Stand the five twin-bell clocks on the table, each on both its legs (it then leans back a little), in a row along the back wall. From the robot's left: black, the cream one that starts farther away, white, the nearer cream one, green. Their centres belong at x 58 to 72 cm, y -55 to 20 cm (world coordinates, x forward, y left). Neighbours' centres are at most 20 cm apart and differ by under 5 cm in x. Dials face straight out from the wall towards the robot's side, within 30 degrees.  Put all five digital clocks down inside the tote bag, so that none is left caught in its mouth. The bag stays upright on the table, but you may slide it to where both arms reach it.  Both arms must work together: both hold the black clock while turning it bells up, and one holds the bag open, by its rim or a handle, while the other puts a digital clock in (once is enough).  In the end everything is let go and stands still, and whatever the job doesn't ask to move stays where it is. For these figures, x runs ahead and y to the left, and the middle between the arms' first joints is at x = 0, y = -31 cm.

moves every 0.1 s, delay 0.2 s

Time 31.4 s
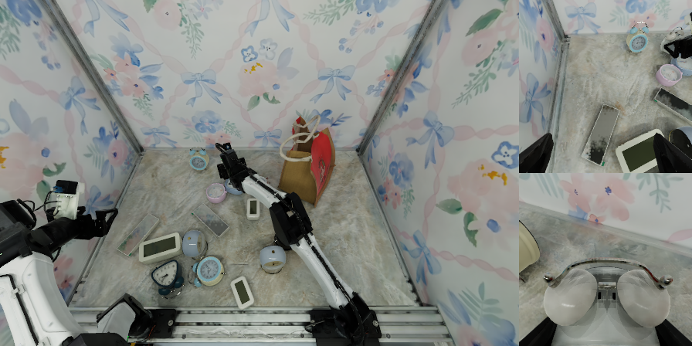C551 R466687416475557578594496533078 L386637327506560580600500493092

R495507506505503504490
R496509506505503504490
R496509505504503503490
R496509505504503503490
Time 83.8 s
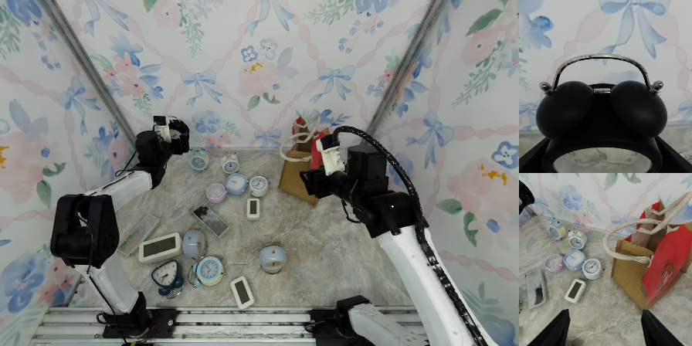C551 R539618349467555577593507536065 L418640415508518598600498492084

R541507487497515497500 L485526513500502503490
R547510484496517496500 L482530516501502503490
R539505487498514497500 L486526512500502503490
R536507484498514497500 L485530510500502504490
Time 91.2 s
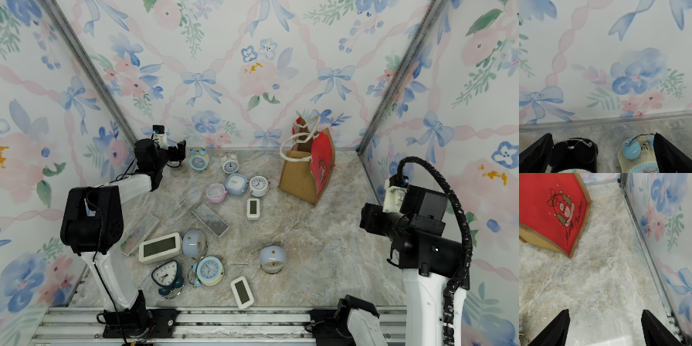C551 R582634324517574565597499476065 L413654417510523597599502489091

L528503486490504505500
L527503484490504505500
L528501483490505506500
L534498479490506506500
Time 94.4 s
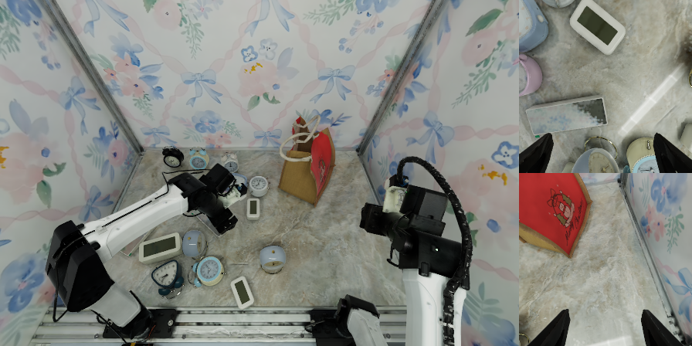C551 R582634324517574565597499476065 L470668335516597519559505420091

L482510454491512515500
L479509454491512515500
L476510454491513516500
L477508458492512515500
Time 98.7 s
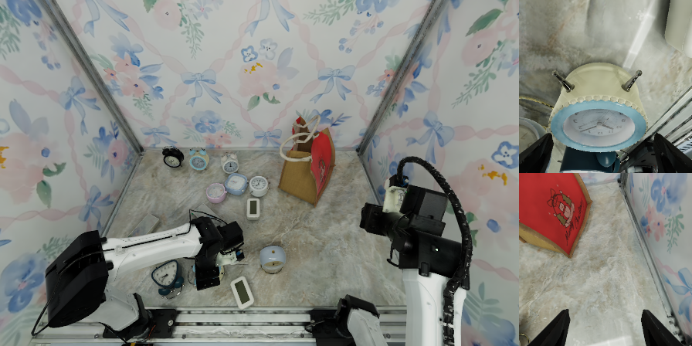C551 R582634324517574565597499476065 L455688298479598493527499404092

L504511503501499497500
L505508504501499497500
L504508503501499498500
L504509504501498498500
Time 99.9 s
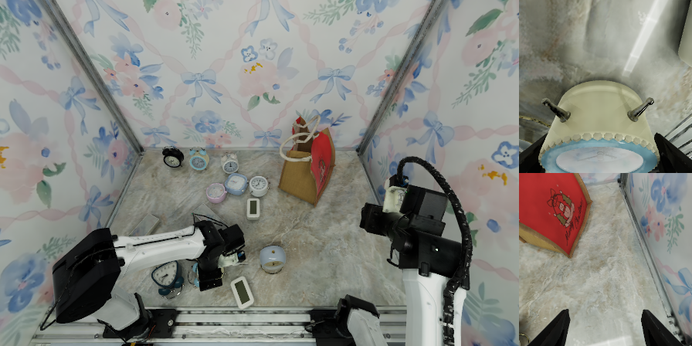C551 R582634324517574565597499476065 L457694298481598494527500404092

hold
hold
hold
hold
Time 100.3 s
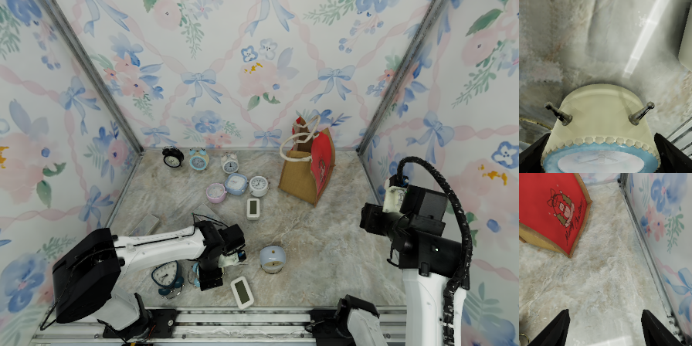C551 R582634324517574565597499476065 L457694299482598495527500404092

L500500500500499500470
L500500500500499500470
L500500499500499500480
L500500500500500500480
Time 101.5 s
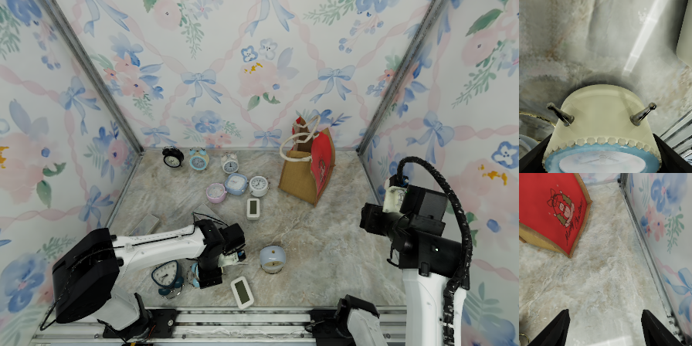C551 R582634324517574565597499476065 L457691299480598494528500404083

L512452507500490500490
L519466510498484501490
L524478512497480502490
L527491513496477503490
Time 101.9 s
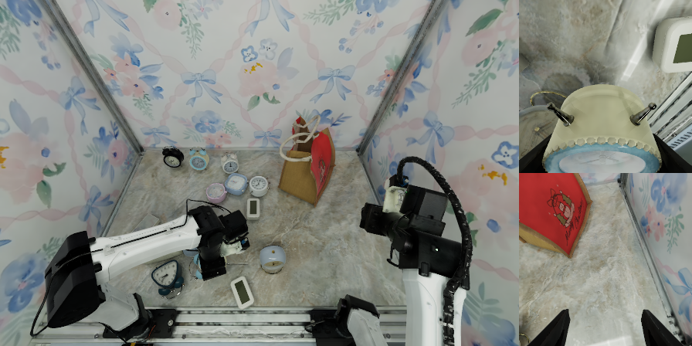C551 R582634324517574565597499476065 L462677303485599497534502406083

L527496515497476502490
L522505513498479501490
L518513510499482500490
L510522505499487500490
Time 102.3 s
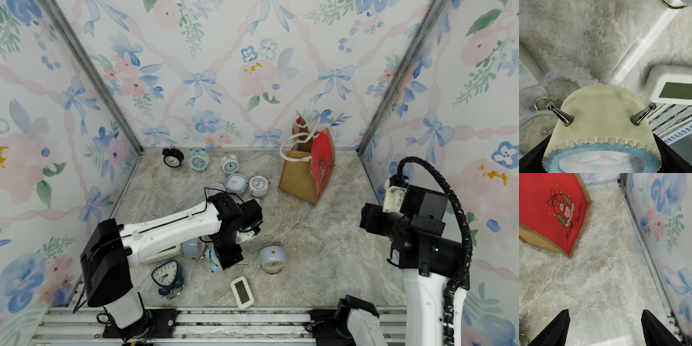C551 R582634324517574565597499476065 L472676308484598492552501415083

L509526505500492499490
L506523504500495498490
L504522503500497498490
L504519504501498498490
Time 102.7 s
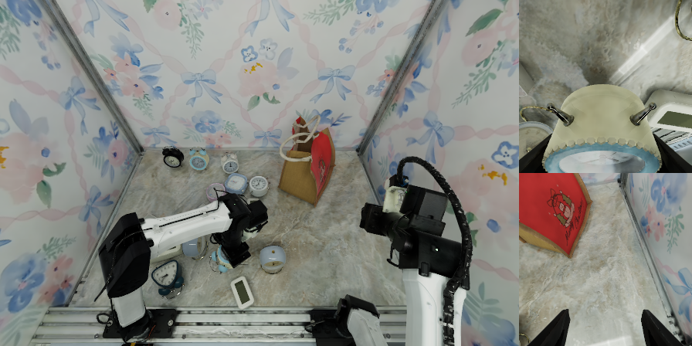C551 R582634324517574565597499476065 L475683309483598488562501421083

L504517504
L504514503
L503511503
L502509503
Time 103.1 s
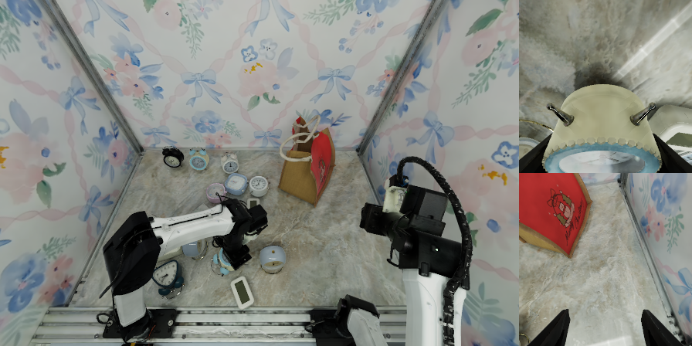C551 R582634324517574565597499476065 L475689309484598488563501423083

L502509502
L501509502
L501508502
L501507502
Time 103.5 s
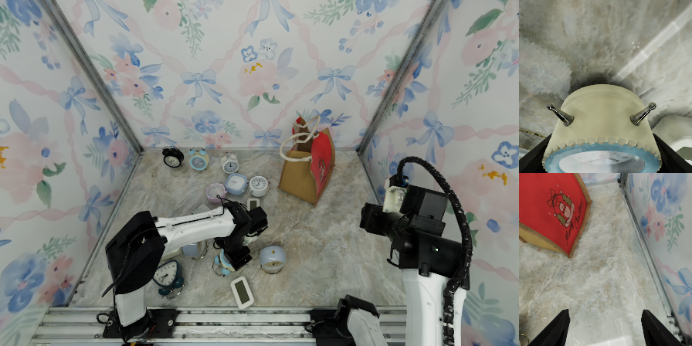C551 R582634324517574565597499476065 L476692310484598489564501423083

L501504502
L500502501
L500502501
L500502501
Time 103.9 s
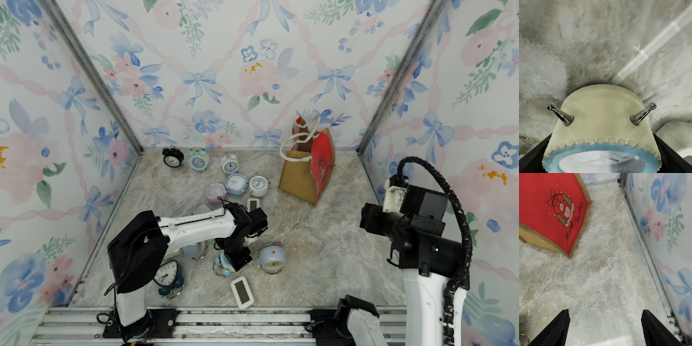C551 R582634324517574565597499476065 L476694310485598489564501423083

L500502501
L500502501
L500502501
L500502501
L500502501
L500502501
L500502501
L500502501500501500514
L500502500499501500510
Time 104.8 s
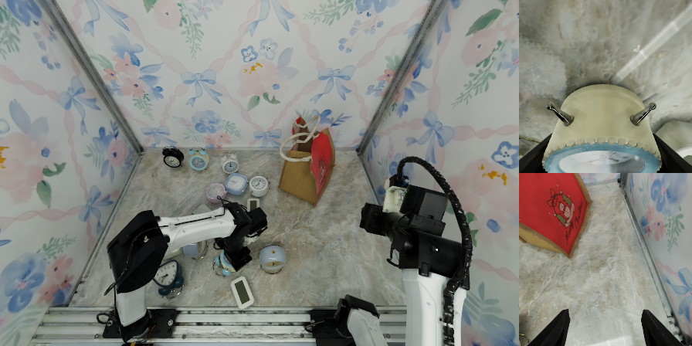C551 R582634324517574565597499476065 L476694310485598488564500423083

L500501500499501500509
L499498500
L499496500
L500496500
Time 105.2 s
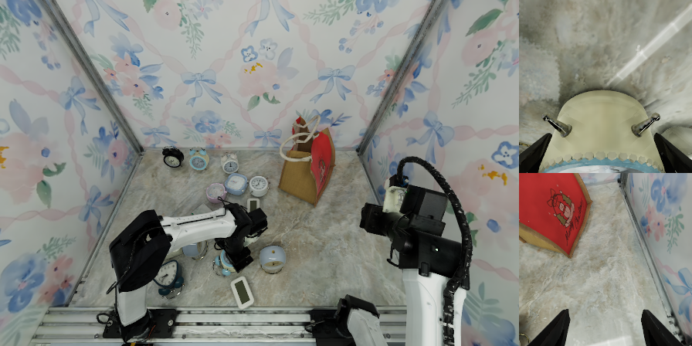C551 R582634324517574565597499476065 L476695310485598488564500423091

L500496500
L500496500
R498501502499498499527 L500493500
R496501504498496499527 L500489500
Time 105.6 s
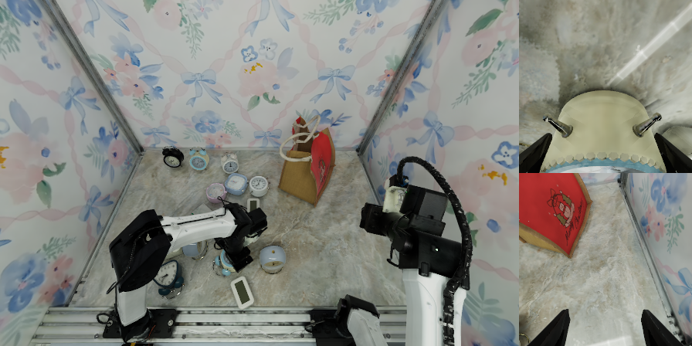C551 R582634324517574565597499476065 L476695310485598488564500423091

R490502509495491497515 L501480501
R483501514493486495500 L502472501
R477502518491482493500 L502461501
R475502517490480492500 L500453500
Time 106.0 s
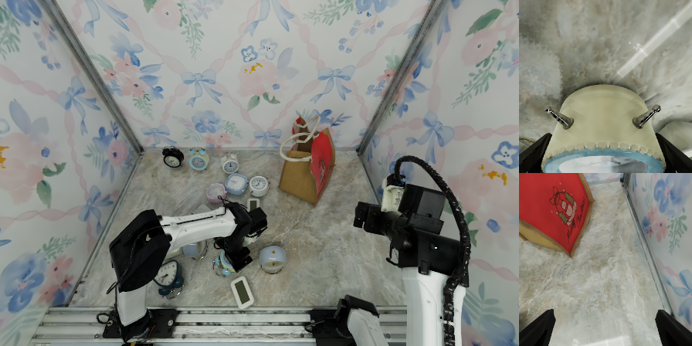C551 R580634325515575565598498480091 L475694310484598487563500423091

R473504515489479491500 L496447504502498497500
R473504512489479490500 L491446507501496496500
R481501506492485492500 L489461505500496497500
R483503504492486492500 L483468510500494494500
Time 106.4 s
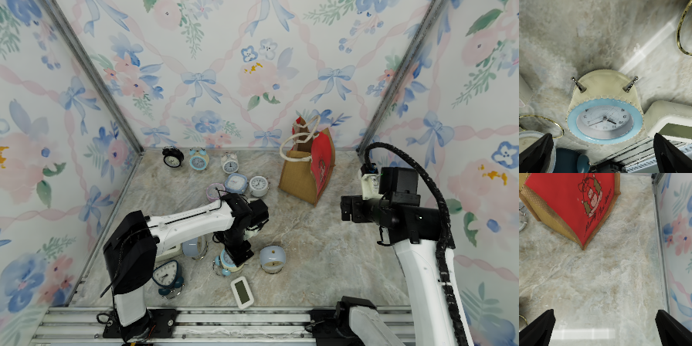C551 R572637333506581558599490503091 L476682312486598488564500423091

R482504504492485492500 L479473513499492491500
R481504504492485493500 L480475515500492490500
R480505504492485493500 L477477517501491488500
R480505503492485492500 L476480517502492487500
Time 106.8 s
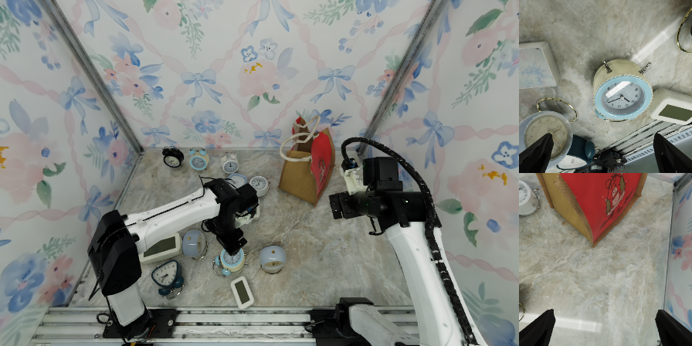C551 R565638337503584554597484520091 L471673317492599488570497429091

R479504503492485492500 L476483516502492487500
R478506503492484492500 L475483520505491485500
R478507502492484492500 L476482521507491484500
R478507500492485492500 L478483520507492485500
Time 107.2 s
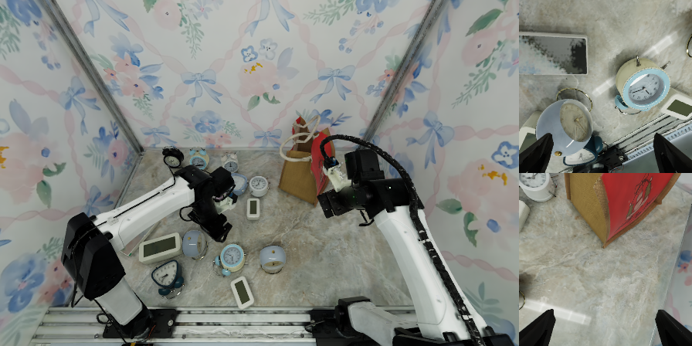C551 R558639340500588548591480536091 L461668324503599489578490438091

R477507500492484492500 L477481520509492485500
R476507500492484491500 L476482519511493485500
R478507499493484491500 L476483517511493485500
R477508498493484491500 L474481517513493486500
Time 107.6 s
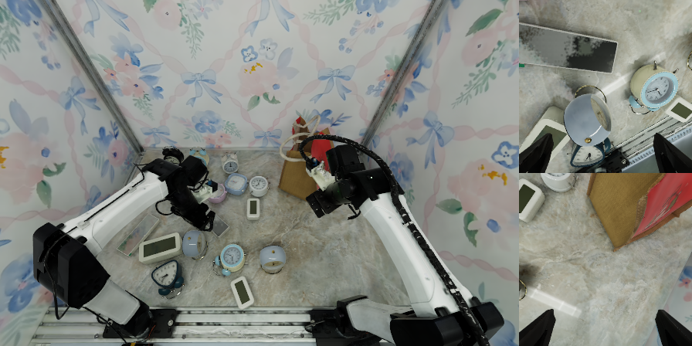C551 R549642342499590543582477551091 L450663329515599494584484448091

R477508496492484491500 L473480517515493486500
R478507496493484491500 L475481515515493488500
R476509495493484491500 L473479514516493489500
R476510494492483490500 L473478514517494489500
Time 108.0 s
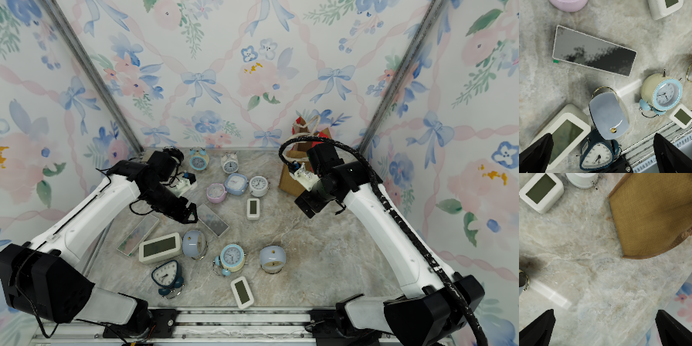C551 R541644343499592538571474566091 L438659333526596506588479457091

R477509494492484490500 L473480513517494490500
R477510493493484490500 L472480510519494492500
R477511491493483490500 L472479509520494493500
R479510490493484490500 L474479508520495494500
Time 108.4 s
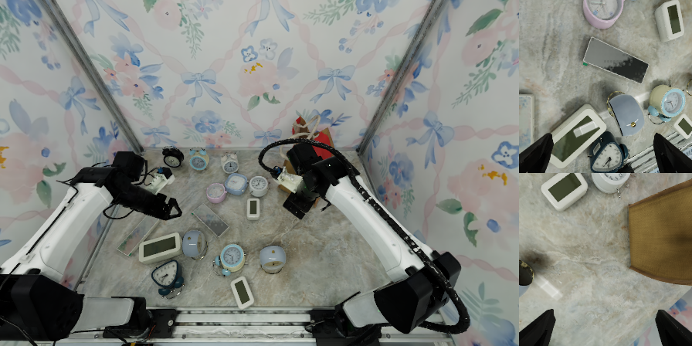C551 R531647344500594534557473578091 L426655336531593520591477465091

R477511490493483490500 L471477508521494496500
R477512489493483489500 L470477506522495497500
R479511488493484489500 L473479505520495498500
R478512487493483489500 L472477503522495500500
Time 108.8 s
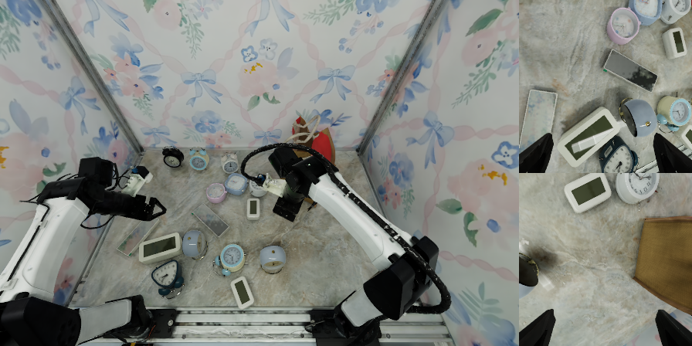C551 R522650343501595530541472587091 L414651335532587537594478473091

R477512486493483488500 L472476501523495502500
R481511486494484489500 L474478501521496502500
R479513484493483488500 L473476499522496505500
R479514482493482487500 L472476497522495506500
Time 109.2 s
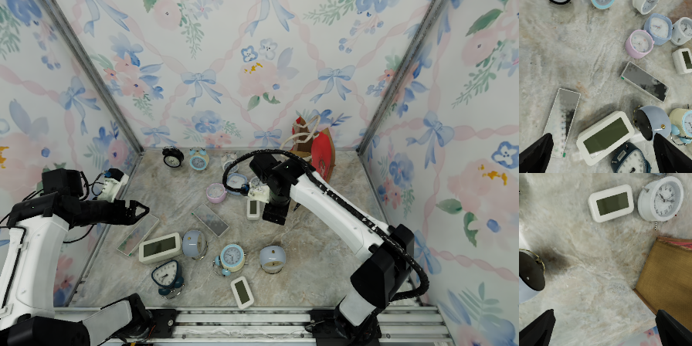C551 R513653341504596527523473593091 L403647333526581553596481481091

R483512484494484489500 L477479497520496506500
R480515481494482488500 L478477496520497508500
R478516479494481486500 L477477496520497510500
R484512483495485488500 L482481499517498508500
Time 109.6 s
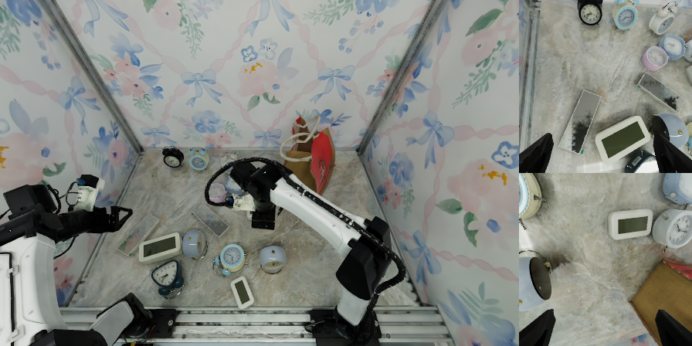C551 R504657337507597525505475597091 L393643329516573566599488489091

R483515479494483487500 L488483501514500508500
R484515477494482486500 L493484504513502507500
R489511481495485487500 L495486505511502506500
R485515476495483486500 L497488505509502505500
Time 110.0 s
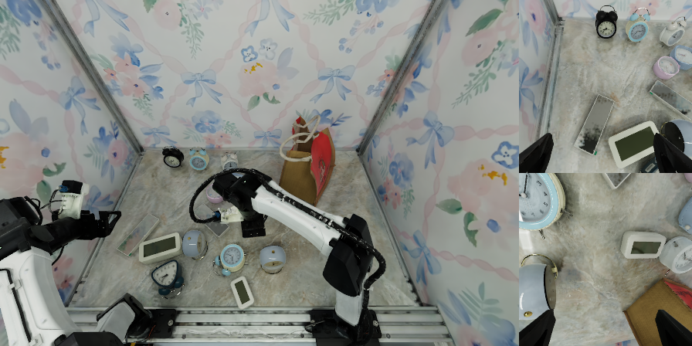C551 R495661333510597524486477596091 L387640326508567574600494495091

R486517474494481485500 L500488507508503504500
R491513479495485487500 L500489507507503503500
R489515475495483486500 L500490507507503503500
R489516473495482484500 L500490507507503503500
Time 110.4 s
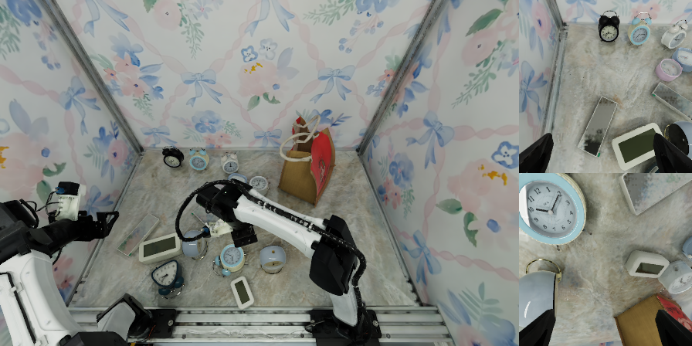C551 R486665327514596524468481593091 L386639325506565576600496495091

R493513477496485486500 L499491506506502503500
R493517474495484485500 L499493504504502503500
R498517476496485485500 L499496502502501502500
R498516479496486485500
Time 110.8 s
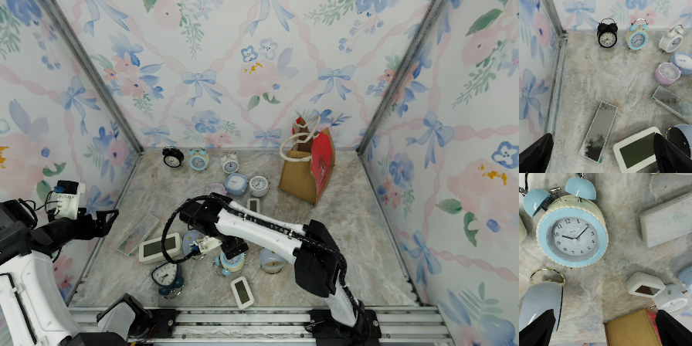C551 R479670321517595525452485587091 L386637327507562579600498493091

R500518481496488486500
R504518486496491487500
R508516489496494488500
R508514491497495489500
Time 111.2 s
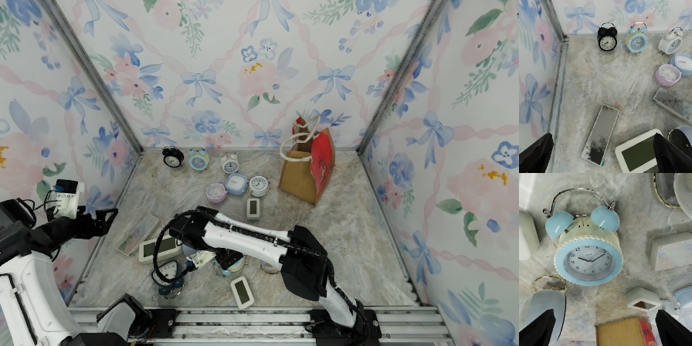C551 R475675315520594526441491580091 L386637327506560579600500492091

R508513491497495490500
R508510491497496491500
R509510493497497491500
R510512494497497491500
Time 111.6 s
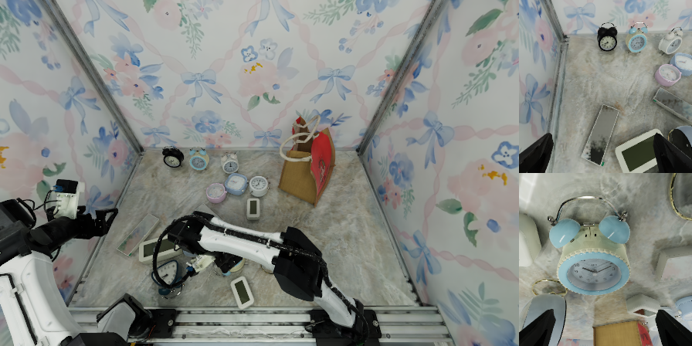C551 R474678314523594526438494578091 L386637327506560579600500492091

R510514494497498491500
R510513494497498491500
R511511494497498491500
R511510493497498491500
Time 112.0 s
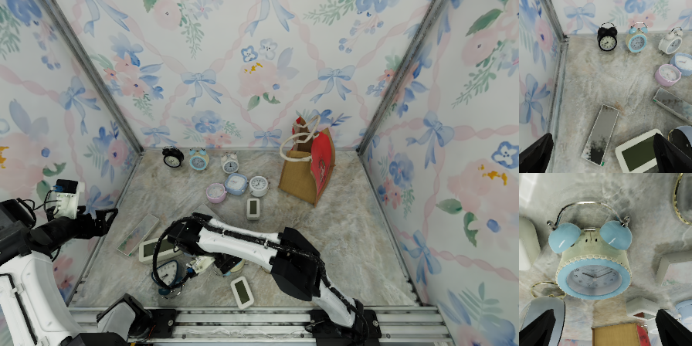C551 R474680314523594526437495578091 L386637327506560579600500492091

R511508493497498492500
R511507493498498492500
R511507493498498492500
R512507493497498492500
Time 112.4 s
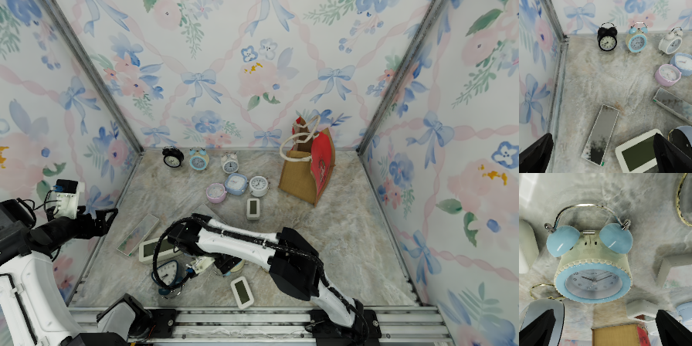C551 R473681314524594525437495578091 L386637327506560579600500492091

R512507494497498492500
R511505495498499493500
R508502497498499495500
R505499498
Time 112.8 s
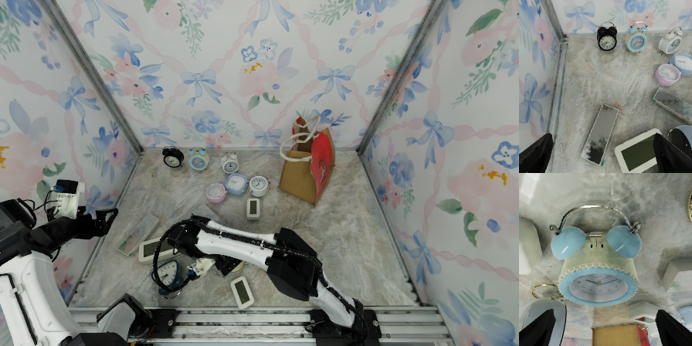C551 R475682313527593525436498577091 L386637327507561579600499492091

R503498499
hold
hold
hold
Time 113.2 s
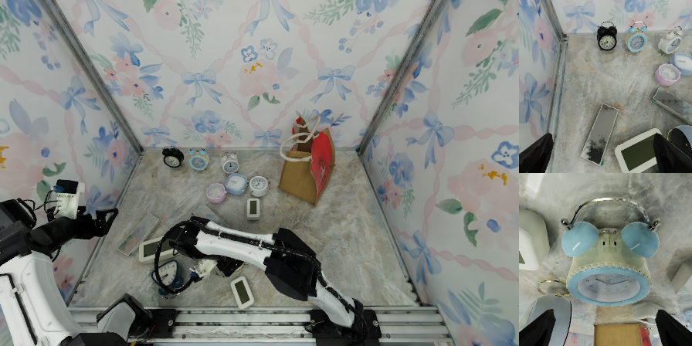C551 R477683312531592524435502576091 L386637327507561579600499492091

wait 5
R498501501
R498502501
R498507501
R497512501
R497517501
R496519502
R496518502
R495517502
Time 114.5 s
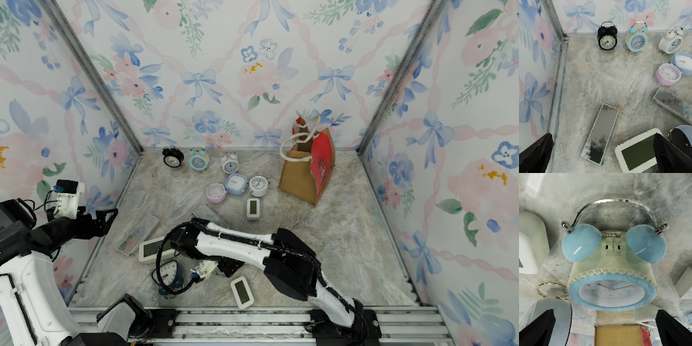C551 R477685312531592523435503576091 L386637327506561579600499492091

R495516502
R495515502
R496515502
R496514502
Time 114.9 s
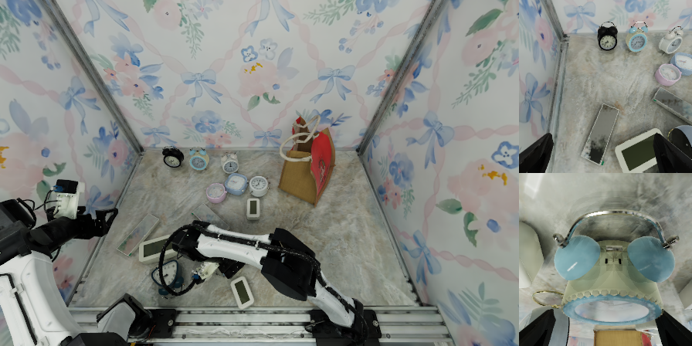C551 R477688312531592523435502576091 L386637327506561579600500492091

R496514502
R497511502
R497509502
R497507501
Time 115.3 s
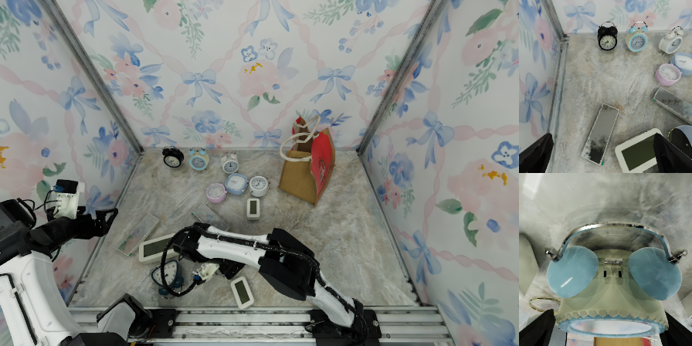C551 R477691312531592524435502576091 L386637327506561579600500492091

R497506501
R498506501
R498506501
R498505501
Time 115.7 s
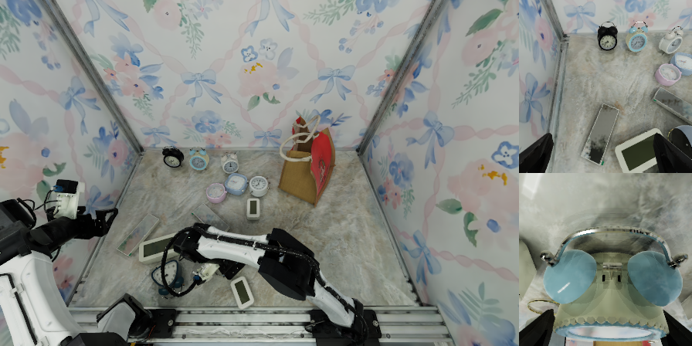C551 R477692312530592524435502576091 L386637327506561579600499492091

R499504501
hold
hold
hold
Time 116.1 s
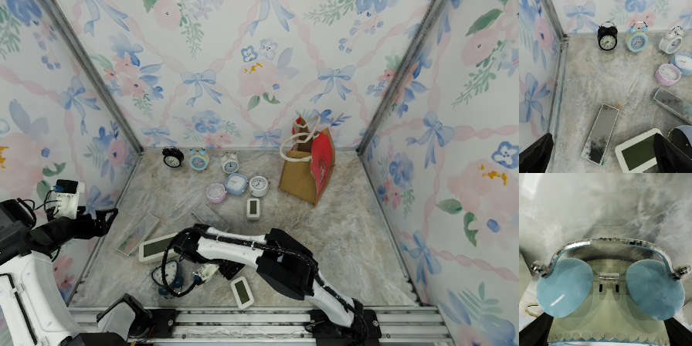C551 R476693312530592524435502576091 L386637327506561579600499492091

hold
hold
R500499500500500500470
R500499500500500500470
R500499500500500500480
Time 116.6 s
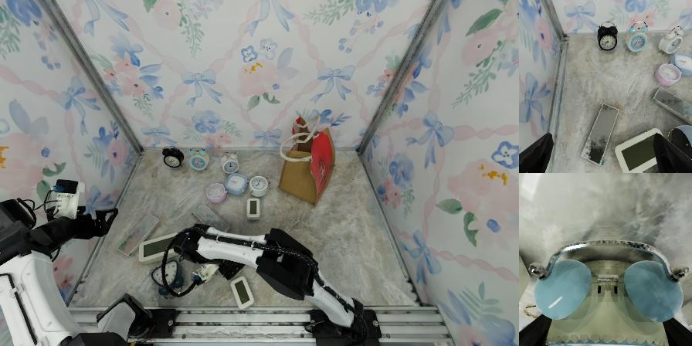C551 R476693312530592524435502576087 L386637327506561579600499492091

R500499500500500500480
R500499500500500500480
R500495500
R500491500
R500479500
R500467500
R499452501502501503490
R500443502503501505490
